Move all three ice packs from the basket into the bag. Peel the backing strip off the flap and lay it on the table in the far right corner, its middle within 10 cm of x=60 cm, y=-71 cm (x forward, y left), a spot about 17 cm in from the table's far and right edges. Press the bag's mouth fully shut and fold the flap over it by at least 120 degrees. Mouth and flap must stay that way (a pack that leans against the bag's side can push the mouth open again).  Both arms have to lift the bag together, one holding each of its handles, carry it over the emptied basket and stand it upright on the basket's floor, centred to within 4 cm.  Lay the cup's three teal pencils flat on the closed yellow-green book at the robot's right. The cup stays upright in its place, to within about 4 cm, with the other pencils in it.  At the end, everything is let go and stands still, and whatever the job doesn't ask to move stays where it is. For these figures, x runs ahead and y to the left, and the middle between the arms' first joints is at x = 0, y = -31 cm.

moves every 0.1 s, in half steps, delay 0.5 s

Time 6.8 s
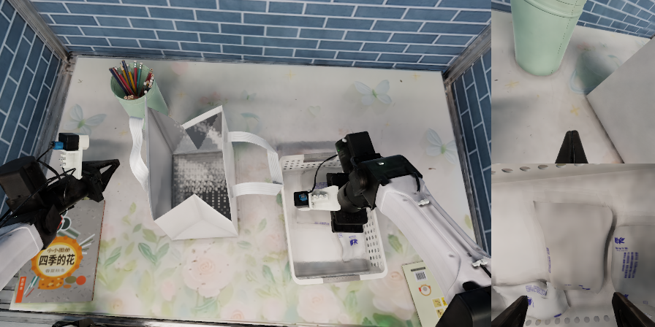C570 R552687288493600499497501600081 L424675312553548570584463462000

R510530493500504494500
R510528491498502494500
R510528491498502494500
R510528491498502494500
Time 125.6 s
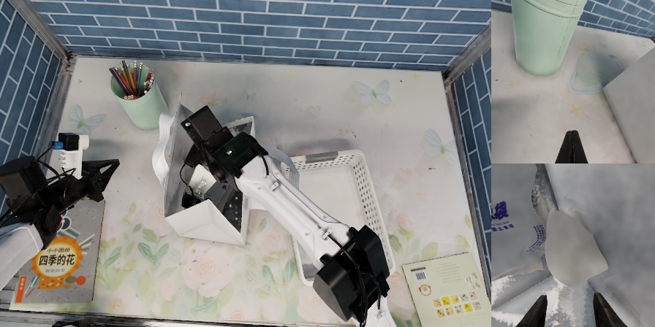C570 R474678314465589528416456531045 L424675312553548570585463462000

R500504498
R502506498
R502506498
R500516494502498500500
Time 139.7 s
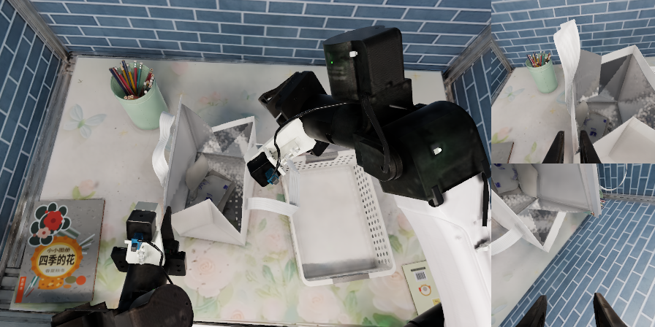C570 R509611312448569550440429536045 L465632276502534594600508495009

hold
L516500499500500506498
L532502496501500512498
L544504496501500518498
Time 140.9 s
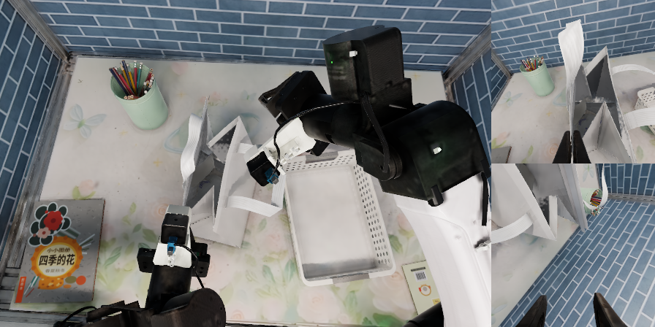C570 R509611312448569550440429536045 L474633276501533594598517493003

L516508493499500510498
L508506492496502506498
L506504492
L492500494496500498498
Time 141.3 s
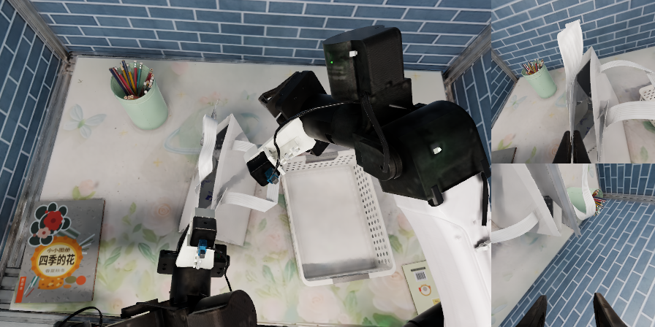C570 R509611312448569550440429536045 L480634276496531595596527495003

L478496497496500492498
L462492500495502486498
L450490499495502482498
L446490501495502480498
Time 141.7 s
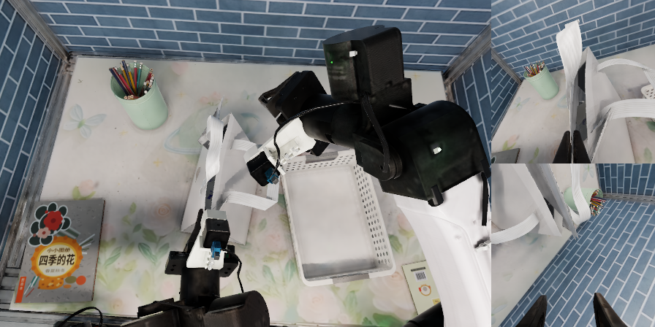C570 R509611312448569550440429536045 L482635276494530595595531497003

L454492500495502482498
L470496502497504488498
L474498499497504490498
L478498501498504492498
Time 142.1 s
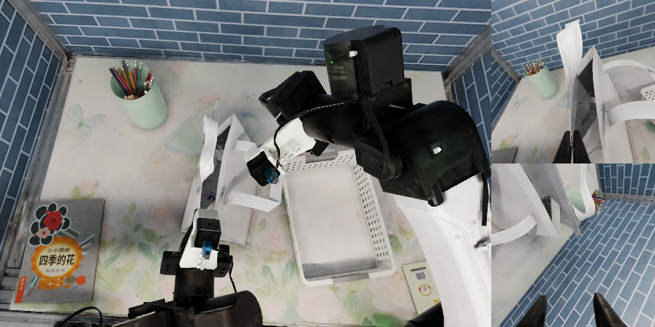C570 R509611312448569550440429536045 L479634276495531595597525497003

L478498501498502492498
L486498501
L488500499500502496498
L486500499500502496498
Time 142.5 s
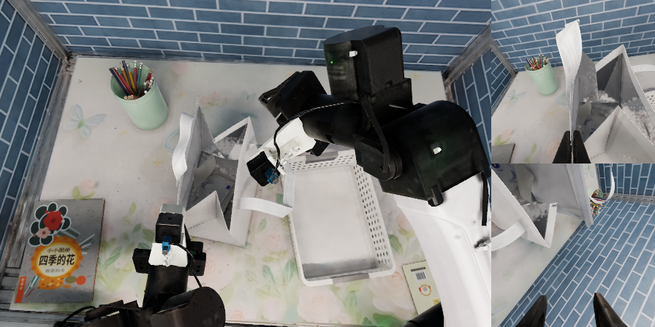C570 R509611312448569550440429536045 L471632276498533594599515496003

L480498501500502494498
L478498501500502494498
L484498501
L490498501
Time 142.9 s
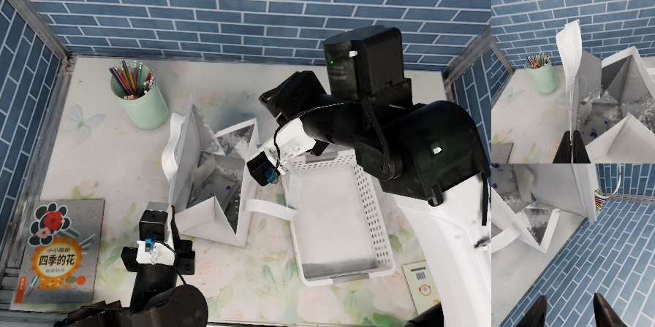C570 R509611312448569550440429536045 L468632276500534594599510496003

L494498500
L494498500
L494498500
L494498500
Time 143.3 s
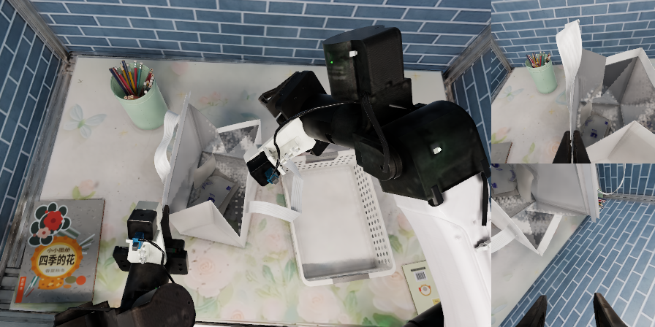C570 R509611312448569550440429536045 L466632276502534594600506495003

L494498500
L496498500
hold
hold
hold
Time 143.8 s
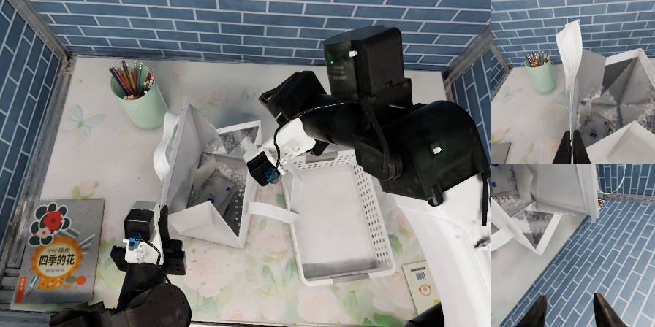C570 R509611312448569550440429536045 L465632276503534594600506494003

R476518499500502496500
R450534499500502494500
R452536501500502494500
R442548503500504492500
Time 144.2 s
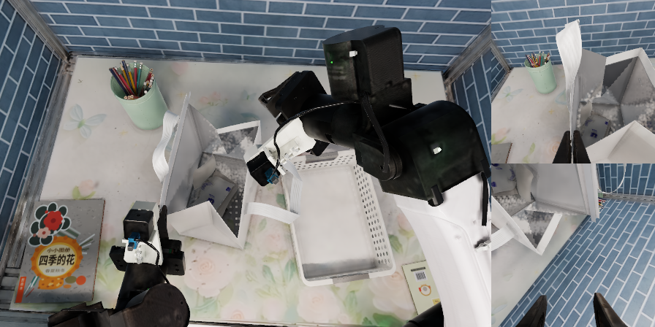C570 R509611312448569550440429536045 L465632276503534594600506494003

R443554511499508490500
R459542512502508492500
R453548513501506490500
R453552513501506488500
R453558515501502482500
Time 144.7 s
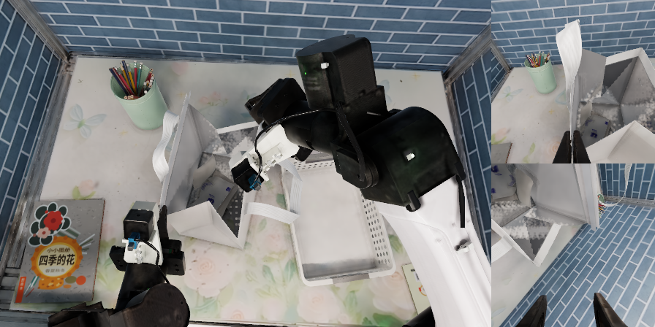C570 R502614310449571550438430536045 L465632276503534594600506494003

R457564512499498478500
R469558514499494476500
R481554511497492476500
R484554507497490476500
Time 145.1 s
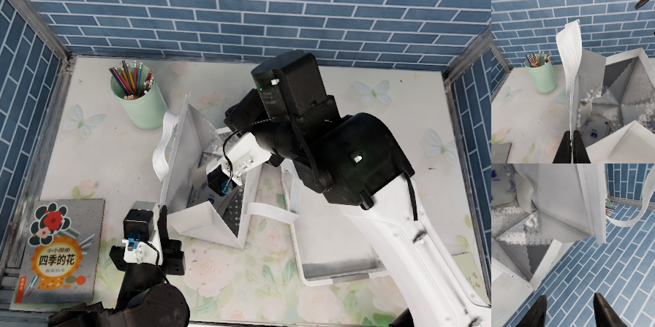C570 R495621310454573550435434538045 L465632276503534594600506494003

R484558501493488476500
R484564497491488478500
R484564499491490482500
R488568499493492482500
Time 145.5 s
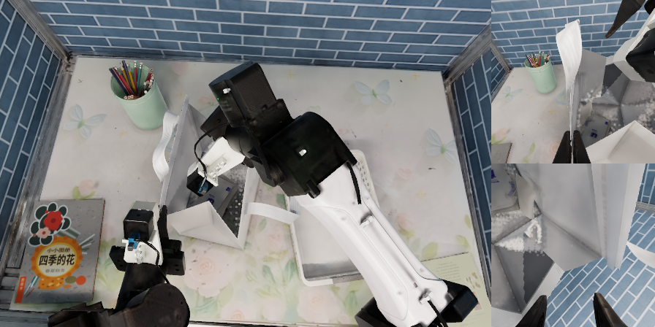C570 R487630313460578549429440538045 L465632276503534594600506494003

R488564501495496484500
R492562502505500480500
R496562506511502475500
R500560508519504473500
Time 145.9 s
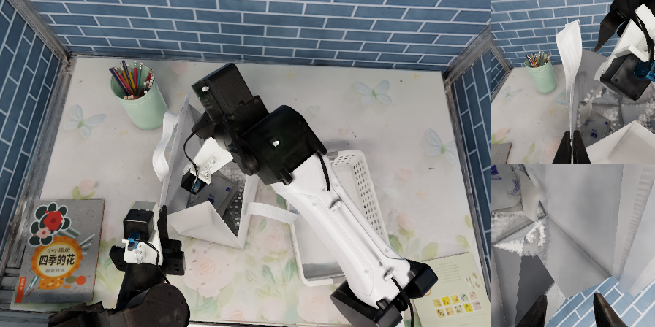C570 R484638315465582545423447537045 L465632276503534594600506494003

R505532514527506479500
R509522518533508486500
R513512519536510494500
R511516519530508498500
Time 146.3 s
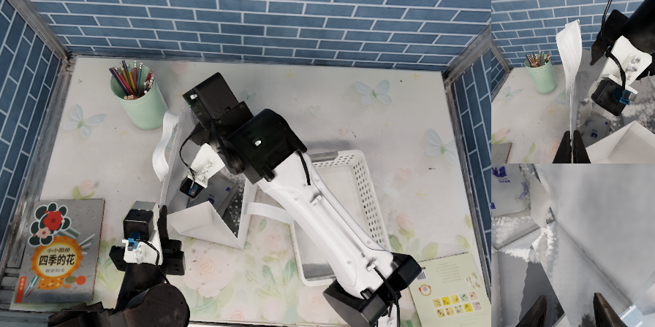C570 R482648314471586543419454537045 L465632276503534594600506494003

R501504522528506503500
R491500519514500507500
R489502511500496506500
R486504503490494509500
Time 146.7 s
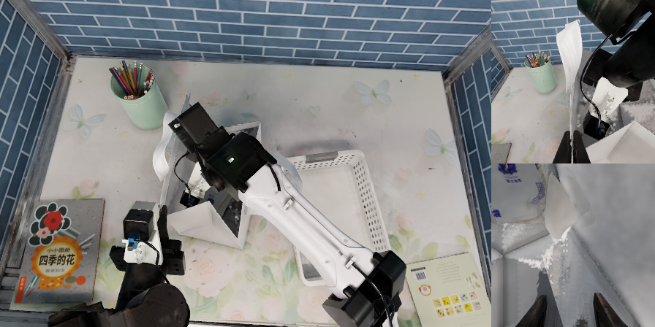C570 R482662314484586548414463536045 L465632276503534594600506494003

R484518493481490511500
R485538485473488511500
R491550480468488510500
R493542482474490507500
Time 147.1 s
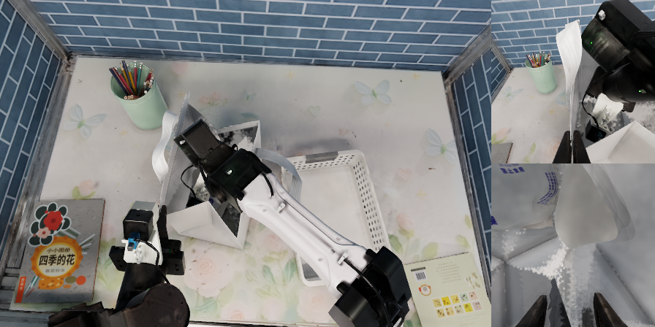C570 R484669316487583554414463536045 L465632276503534594600507495003

R491532480478490509500
R489524481481490511500
R489522483481490511500
R491526484481492511500
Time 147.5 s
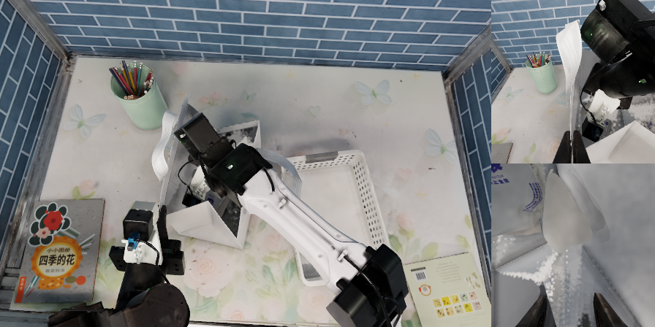C570 R481670316480585549416460536045 L465632276503534594600507495003

R493528482481492511500
R491528482481492511500
R495524484484492509500
R497524488488494505500
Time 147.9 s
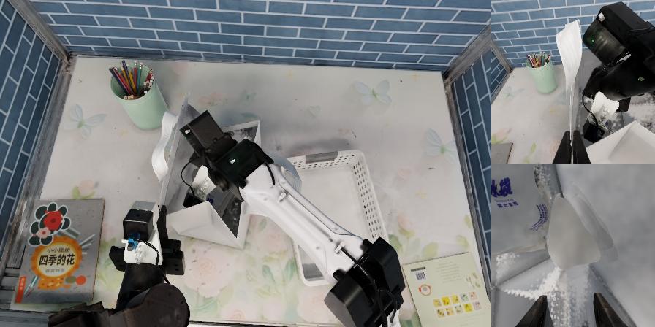C570 R479673314474588540417458536045 L465632276503534594600507495003

R499524490490496503500
R501524490492496500500
R504524492492498498500
R504524492494498498500
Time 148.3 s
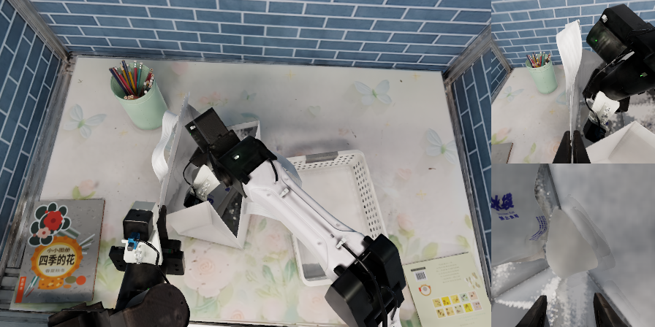C570 R478674313468588534418456537045 L465632276503534594600507495003

R506522494494498498500
R506520496
R506514496
R508514498
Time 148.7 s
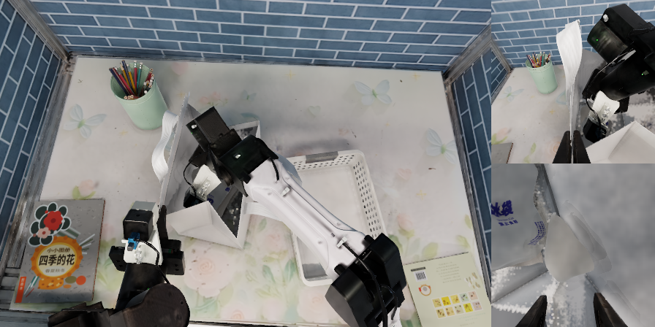C570 R477674312465588532419455537045 L465632276503534594600507495003

R508512498
R508510498
R508508500
R508508500
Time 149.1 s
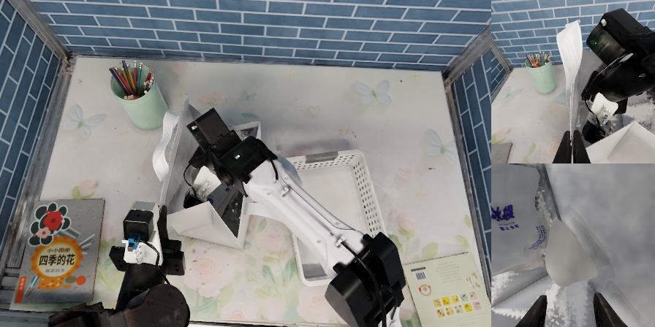C570 R477676312464588530419455537045 L465632276503534594600507494003

R506506500
R506506500
R506506500
R504506500 L496502500
R504504500 L496502500
R504504500 L496502500
L496502500
L496502500
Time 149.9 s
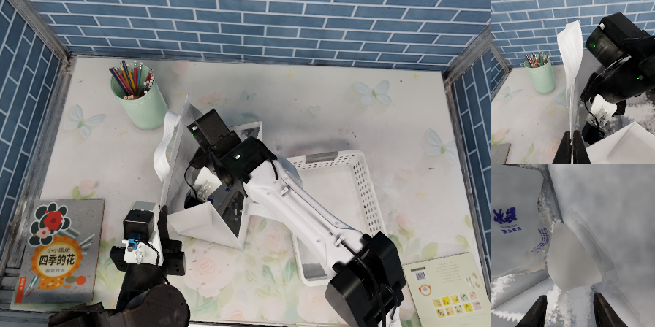C570 R477677312465589529418455537045 L465631276504534594600506494003

L496502500
L496502500
R492504498500494498500 L496502500
R482506499500486498500 L496502500
R482504499500488498500 L496502500
R484494499502490500500 L496502500
R486484499508496504500
R486492501512498501500
R488492501512500501500
R492498498510500499500
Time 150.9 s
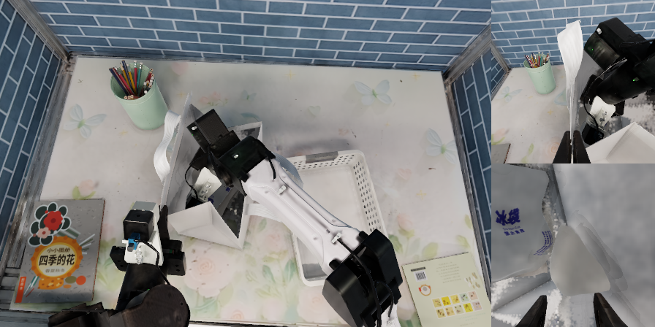C570 R477679311466590527417458535045 L465631276503534594600506494003

R494502496508500498500
R498504494508500496500
R500508492504500494500
R502512492502500492500
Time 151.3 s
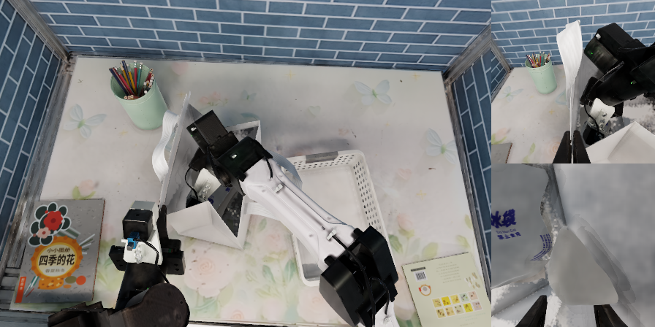C570 R476681312464589528416456533045 L465632276503534594600506495003

R502514492502500492500
R502512492502500492500
R502512492502500492500
R501512490502500492500
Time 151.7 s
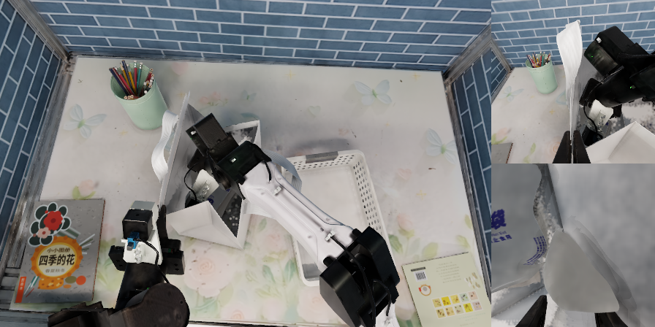C570 R475682313463588530417454531045 L465632276503534594600507495003

R501512490500500492500
R501512490500500492500
R501512490500500492500
R499512490500500494500
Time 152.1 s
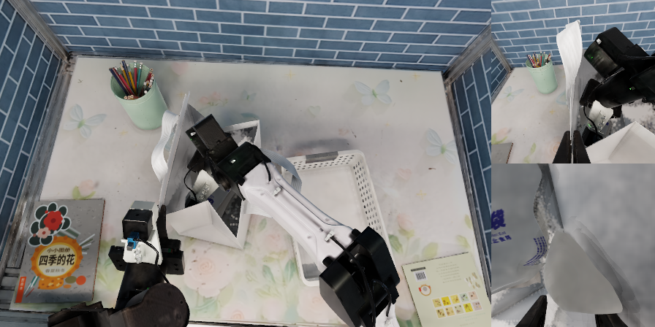C570 R475682313463588531417454531045 L465632276502534594600507495003

R498508492
R496502496
R494502496
R492502496
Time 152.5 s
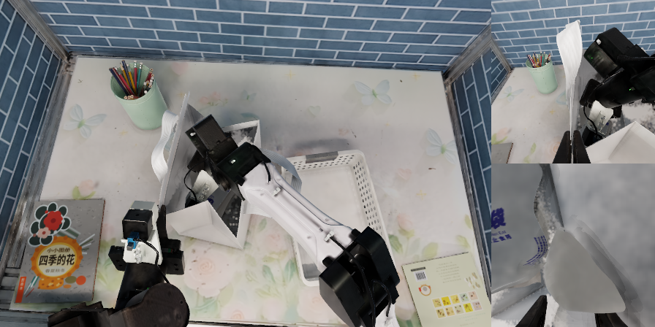C570 R475682313464588531416455531045 L465632276502534594600507495003

R494500498
R496500500
R496502500500500500495
R494504500500500500495
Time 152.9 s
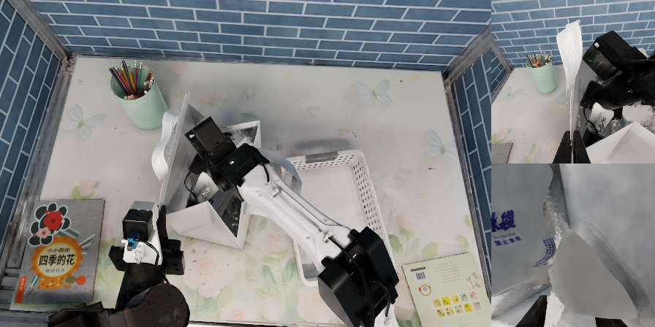C570 R476683312467589531415457532045 L465632276503534594600507495003

R496502500500500500490
R496504500500500500490
R496502500500500500490
R496502500500500500490
R494502500500500500490
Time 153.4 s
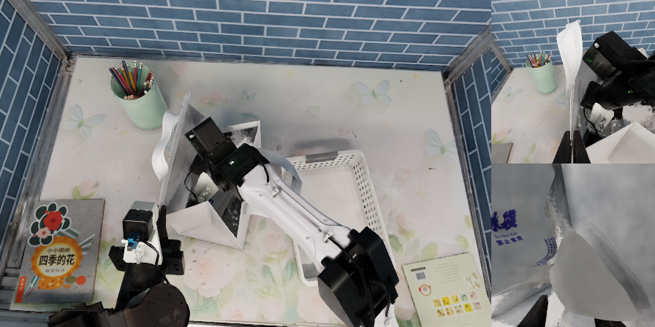C570 R476683312467589531415458532042 L465632276503534594600507495003

R494502500500500500490
R494502500500500500490
R496502502500500502490
R496500502500500502492
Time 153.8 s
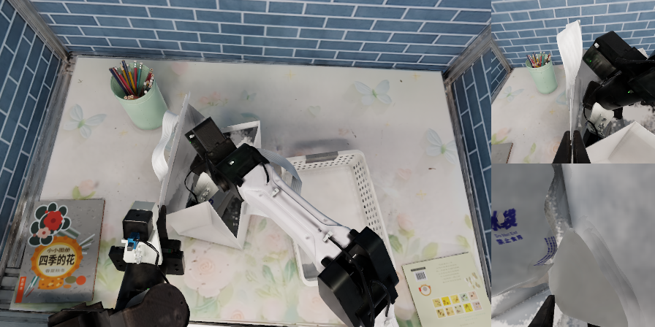C570 R476683312467589531415458532028 L465632276503534594600507495003

R496500502500500502493
R496500502500500502494
R496500502500500502495
R496500502500500502495
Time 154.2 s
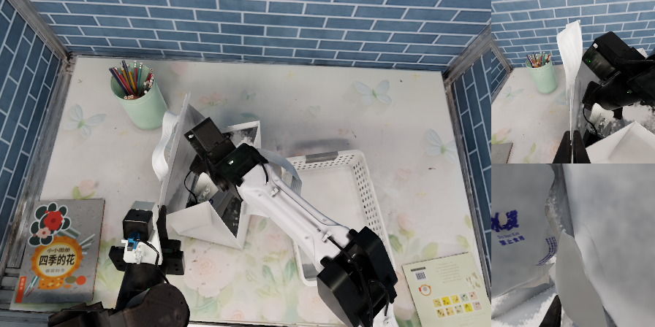C570 R476684312468590530415458532016 L465632276503534594600507495003

R498500502500500502505
hold
hold
R500488500500502502500
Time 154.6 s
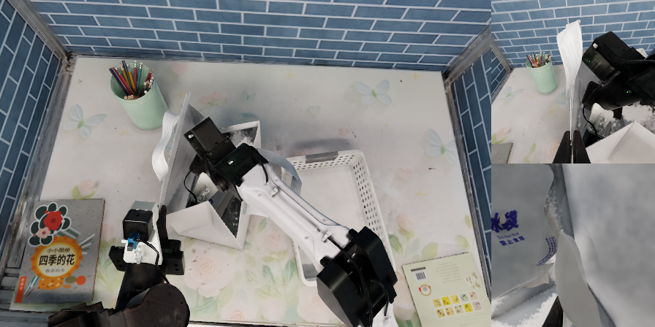C570 R476684312468590530415458532013 L465632276503534594600507495003

R502474500500504504500
R506462500496508506500
R510450499492512508500
R514444495489516511500
R515438487485516511500
R517436483483516511500
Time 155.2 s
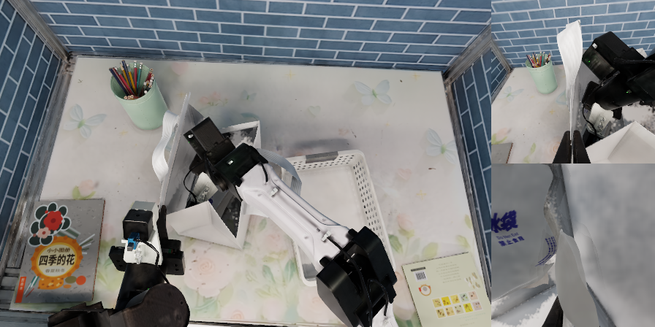C570 R476684312467590530415458532013 L465632276503534594600507495003

R521436483481516511500
R525438481480518509500
R527440481480520507500
R527444479482522505500
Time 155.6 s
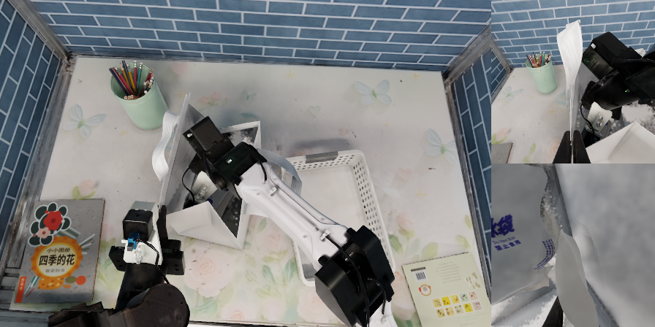C570 R476684311468590529418458538013 L465632276503534594600507495003

R527448477482522503500
R525456479486518501500
R523462481490514501500
R521466483492510500500
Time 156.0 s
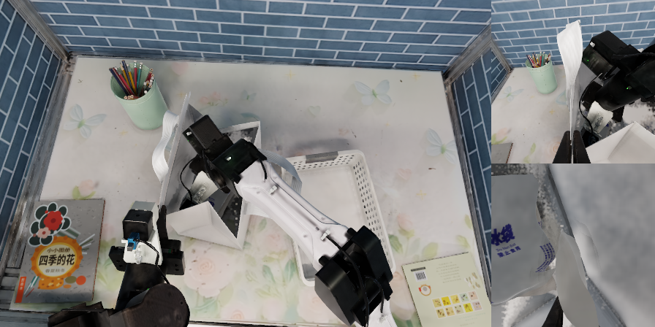C570 R477683309469592523421461548013 L465632276503534594600507495003

R519470485494508498500
R519476485494508498500
R519474485496508498500
R517474487496506498500
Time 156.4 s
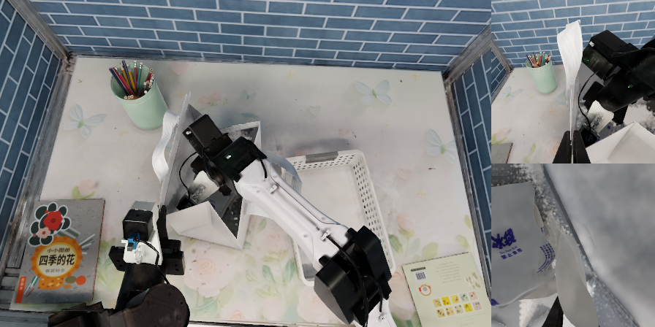C570 R478683307471594520425465556013 L465632276503534594600507495003

R517472487496506498500
R517472487496506498500
R517472487496506498500
R519472487496506498514
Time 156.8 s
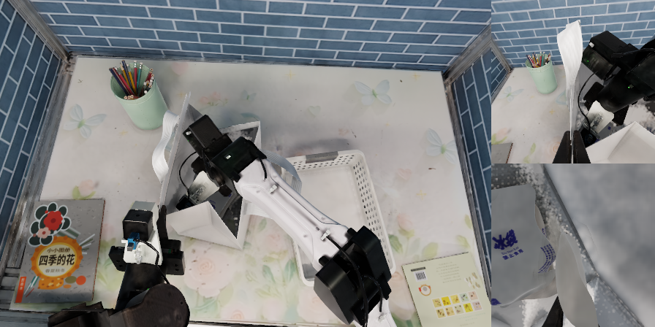C570 R478684307472594519426466558013 L465632276503534594600507495003

R519472487496506496511
R517472489496506496520
R512468497500502500513
R508466504504500502522
R499462516508500506515
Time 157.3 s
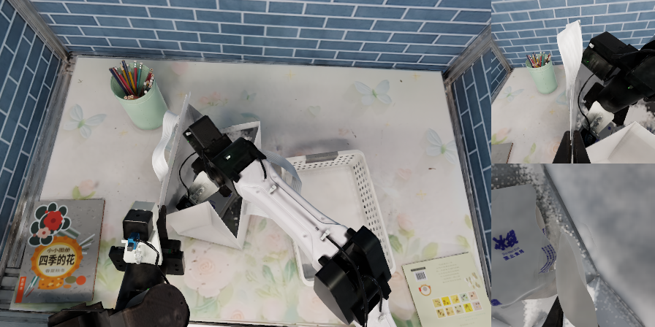C570 R478684306472594519427466559015 L465632276503534594600507495003

R497462518510500505521
R495462520510502505514
R493462522512502507507
R491462524512500507500
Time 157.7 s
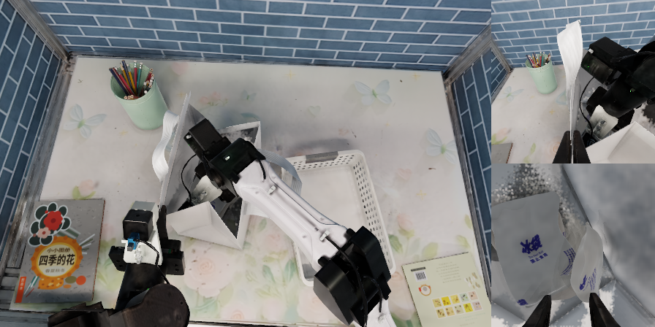C570 R481685302477596514427474563041 L465632276503534594600507495003

R489464525513500509500
R489464523513500509500
R491472519510498507500
R493478514508498506500
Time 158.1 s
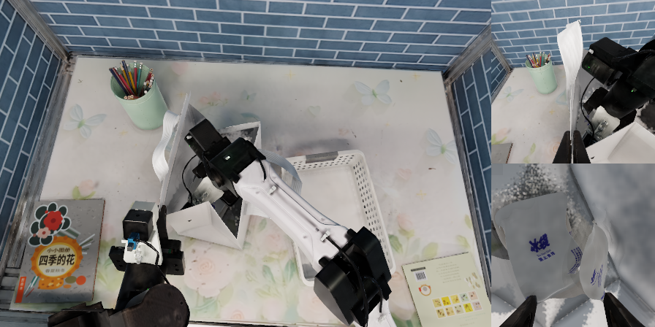C570 R483685301479597512427476564065 L465632276503534594600507495003

R497484510506498504500
R498494504
hold
R498510496
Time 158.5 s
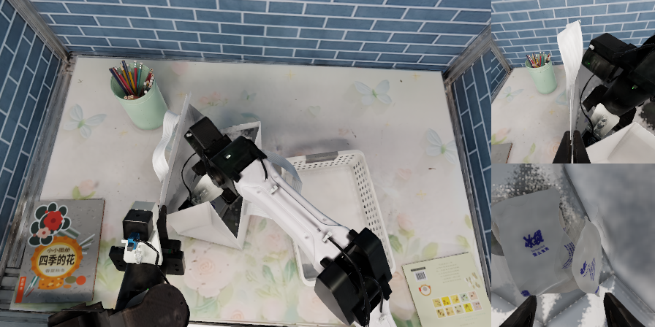C570 R482683303478596515428474564065 L465632276503534594600506495003

R498510496
R498510496
R498510496
R498510496
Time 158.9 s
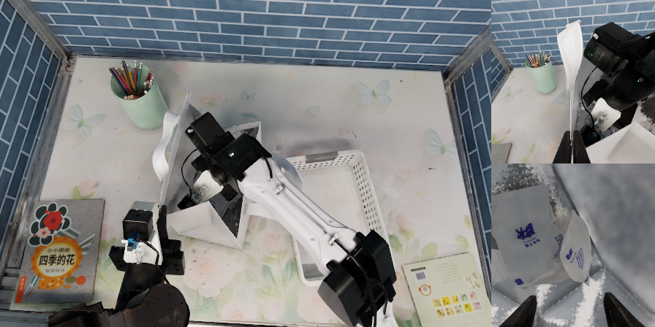C570 R482680305476595518429470563065 L465632276503534594600506495003

R498510496
R498508496
R498508496
R500508496
R500508498
R500508498
R502508498
R502508498
R502508498
R502508498
R502508498
R502506498
R502506498
R502506498
R502504498
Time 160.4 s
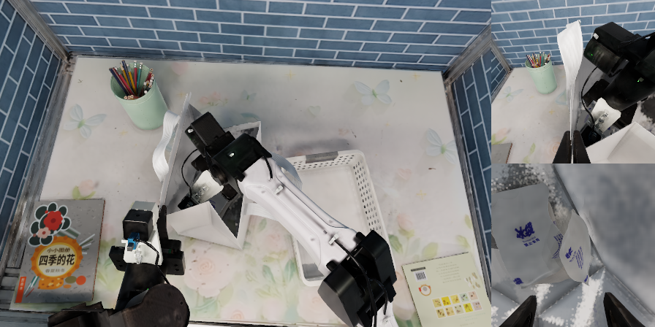C570 R482680305476595518428470563065 L465632276503534594600506495003

R496496504500494504495
R492486508502486508495
R478486509505478510490
R469486512507474512490
R461490516509474512490
R455498520511474511490
R463510518510482507490
